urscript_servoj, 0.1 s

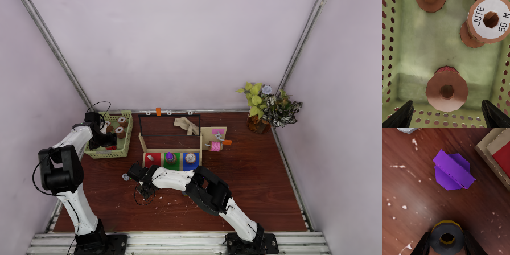R joints 65 130 97 -38 4 16, 232 144 15, 20 24 -95, 74 -68 -1, 39. L joints 11 116 88 -42 0 -1, 454 389 76, 33 7 -94, 19 -98 0, 85. Camera -112 -68 900, 63 0 -77, -1 -100 -1
servoj([1.1398, 2.2625, 1.6882, -0.6640, 0.0755, 0.2880]) # right
rq_move(147) # right
servoj([0.1916, 2.0226, 1.5366, -0.7370, -0.0085, -0.0128]) # left
rq_move(21) # left

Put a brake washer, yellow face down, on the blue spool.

servoj([1.1343, 2.1793, 1.6891, -0.7480, 0.0925, 0.3100]) # right
rq_move(255) # right
rq_move(19) # left
